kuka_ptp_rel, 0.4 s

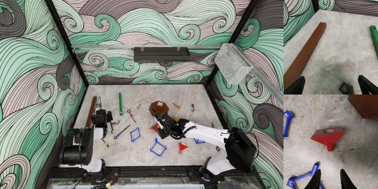R joints 49 87 52 -31 5 18, 237 -62 68, 35 23 -91, 50 -87 -3, 34. L joints 1 88 25 30 -17 -8, 374 359 67, 81 30 -51, 33 -94 -4, 93. Camera -135 75 876, 65 -1 -76, -1 -100 1

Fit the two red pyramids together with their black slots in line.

R: PTP_REL {A1 5.46, A2 -7.01, A3 -0.77, A4 -11.56, A5 6.24, A6 19.84}
R: GRIP(33.9)
